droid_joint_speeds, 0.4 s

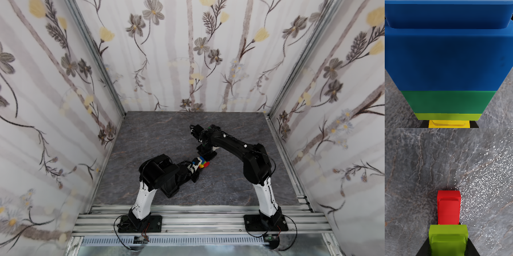R joints 41 124 108 -73 0 90, 316 -24 80, -2 0 -100, -76 -65 1, 30. L joints -43 120 25 77 5 2, 292 2 24, 61 -72 -31, -76 -65 0, 31. Camera -125 67 899, 63 -2 -77, -1 -100 1

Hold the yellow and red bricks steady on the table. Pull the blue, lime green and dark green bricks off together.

[0.00, 0.00, 0.00, 0.00, 0.00, 0.00, 0.79, 0.01, -0.15, -0.10, -0.06, 0.01, 0.01, 0.37]
